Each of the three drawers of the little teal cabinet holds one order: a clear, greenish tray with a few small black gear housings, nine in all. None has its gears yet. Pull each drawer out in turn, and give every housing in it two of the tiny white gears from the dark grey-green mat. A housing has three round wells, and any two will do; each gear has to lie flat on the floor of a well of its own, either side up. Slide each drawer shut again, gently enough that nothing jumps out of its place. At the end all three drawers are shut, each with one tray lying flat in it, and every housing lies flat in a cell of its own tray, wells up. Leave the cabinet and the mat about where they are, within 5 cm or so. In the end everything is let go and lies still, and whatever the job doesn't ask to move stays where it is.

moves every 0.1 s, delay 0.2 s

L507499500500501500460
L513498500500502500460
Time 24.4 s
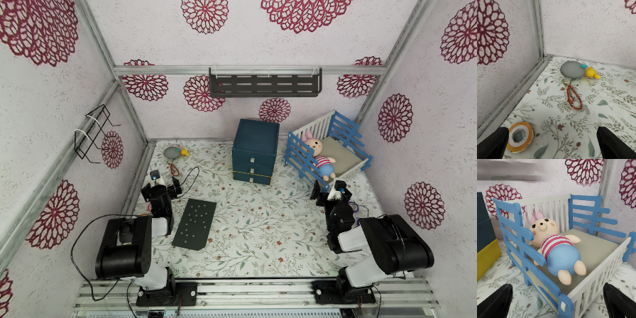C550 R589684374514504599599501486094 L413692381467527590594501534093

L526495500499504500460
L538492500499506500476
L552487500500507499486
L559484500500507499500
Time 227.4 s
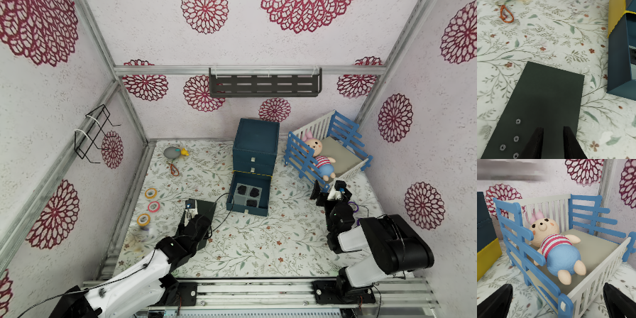C550 R589684374514504599599500486094 L454702341499565576599492507021

L500525484487505500500
L499530484485504503500
L497531485485503505500
L496529486487502505500
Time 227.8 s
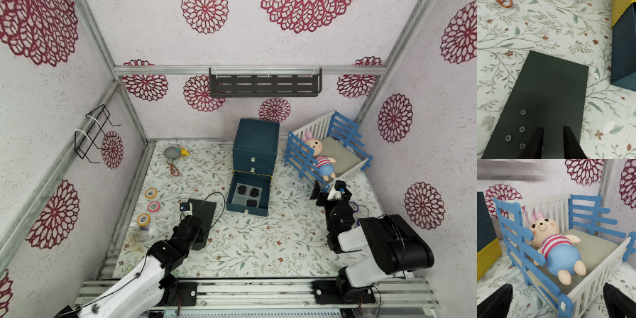C550 R589684374514504599599500486094 L454705338504568573599489505021

L497522488490502503500
L497517490492501502500
L497515491493501501500
L497514491493501501500
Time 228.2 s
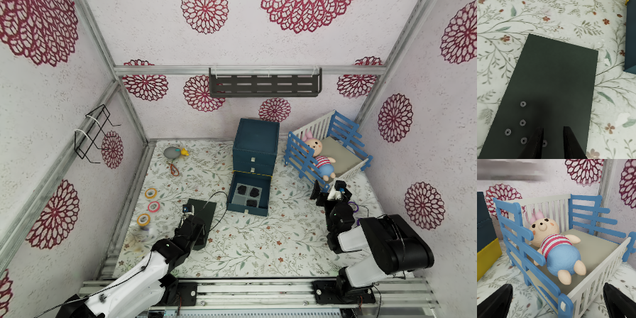C550 R589684374514504599599500486094 L453710336502574567600493505021

L497514491493501501500
L497514491494501501500
L497514491494501501500
L497514491493501502500
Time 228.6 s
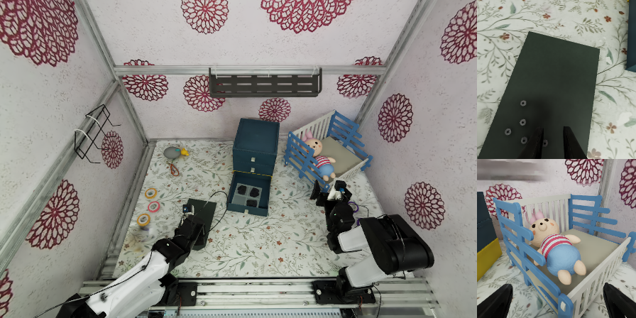C550 R589684374514504599599500486094 L453710336502575566600493505021

L497514491493501502500
L497514491493500502500
L497515490493500502500
L496517490492500502500
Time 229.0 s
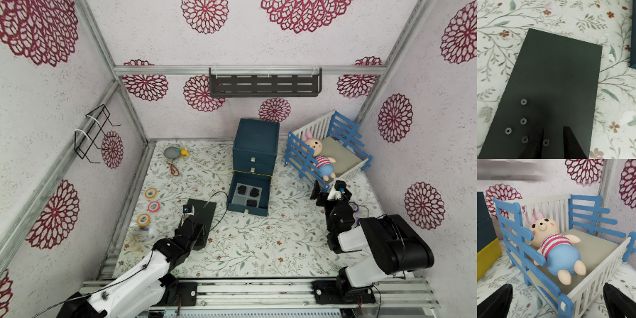C550 R589684374514504599599500486094 L452711336501576565600495505021

L495518489491500503500
L495519488491500503500
L496517489492500502500
L496515489492500502500
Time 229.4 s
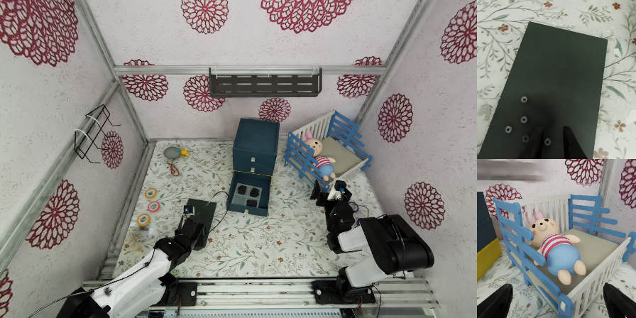C550 R589684374514504599599500486094 L452713335499578562600497505021

L497513490493500501500
L497512491494500501500
L498511491495500500500
L498511491495500500500
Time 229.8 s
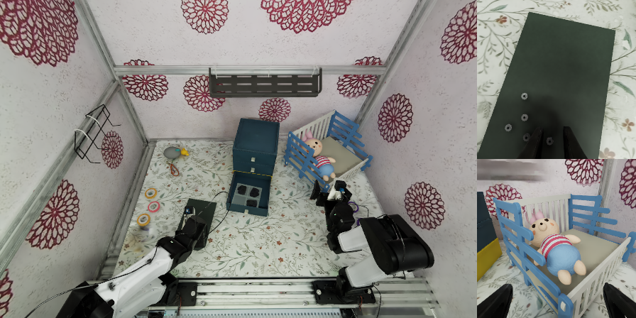C550 R589684374514504599599500486094 L452715334498580560600499505021

L498511491495500500500
L498509492495500500500
L498507494496500500500
L499504497
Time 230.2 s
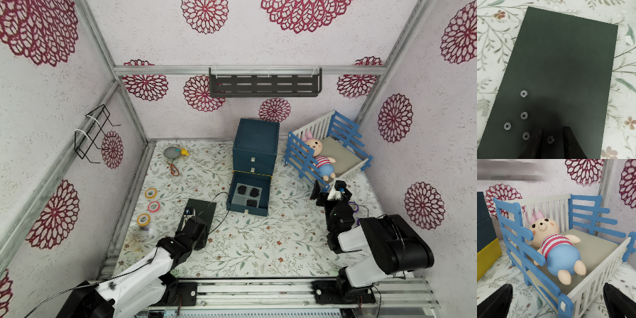C550 R589684374514504599599500486094 L451716333498581558600499505021

L499502498
hold
hold
hold
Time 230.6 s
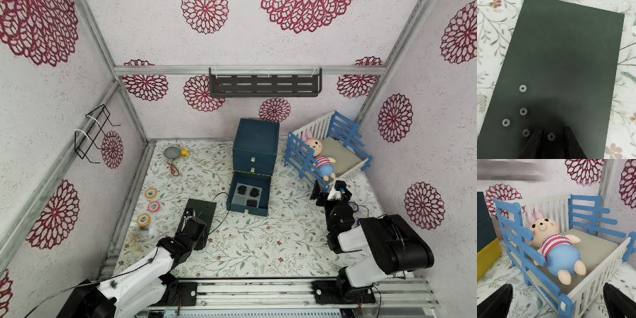C550 R589684374514504599599500486094 L451718332498583556600499505021

hold
L500499501501500500479
L500499500501500500479
L500499500501500500494
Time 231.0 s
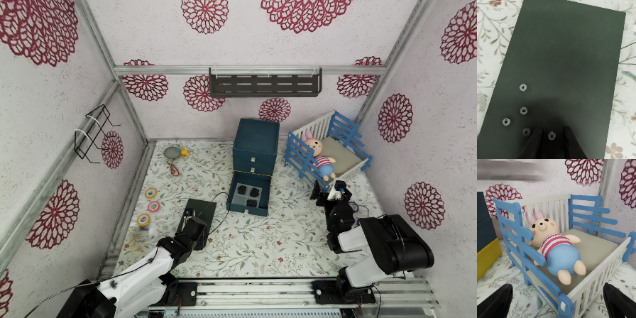C550 R589684374514504599599500486094 L451718332498583556600499505013

L500499501501500500494
L502496502502500500494
L503492504504500498494
L505484507508500496494
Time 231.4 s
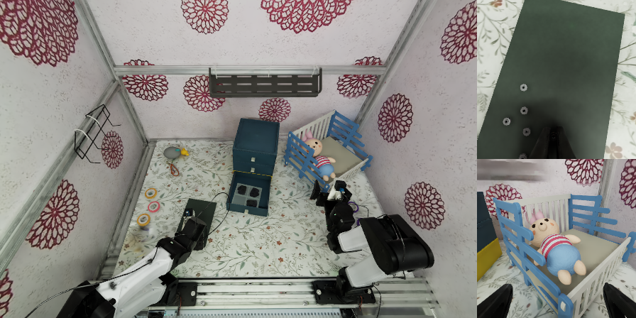C550 R589684374514504599599500486094 L451718332498583556600499505006

L506477510511500494494
L505476510511500494494
L504478509510500495494
L505478511506498497494
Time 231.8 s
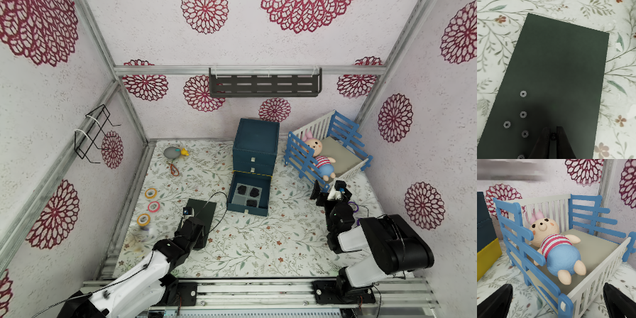C550 R589684374514504599599500486094 L452713334502578563600493505006

L507476514504497499494
L513464523503495498494
L518454529504494496494
L522444534506493494494
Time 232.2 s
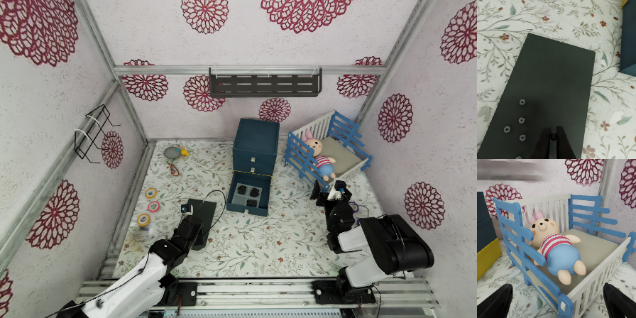C550 R589684374514504599599500486094 L454707337504574567599489506006

L523440535506492493494
L524438534506491492494
L524439534505490492494
L524442531504490492494
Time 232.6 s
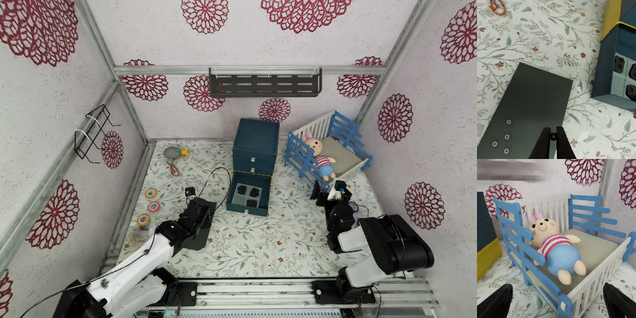C550 R589684374514504599599500486094 L461692347504572569598483512006

L524445529504490492494
L523448528504490492494
L523450527503490492494
L524454526502489492494
